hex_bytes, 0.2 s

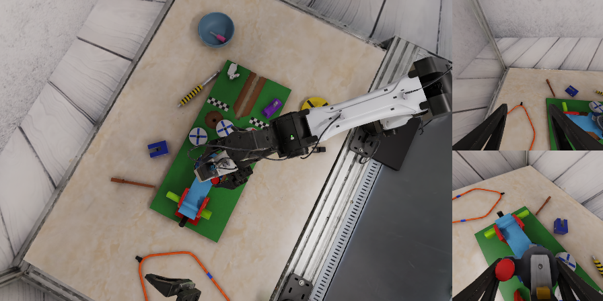R -33 691 41, -69 66 -31, -44 -4 90, 76. L -148 533 -202, -85 42 33, 37 3 93, 62. Camera 845, 0 99 13, 100 0 0

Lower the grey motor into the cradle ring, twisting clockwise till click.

804808803800800800A00800800800800800800555
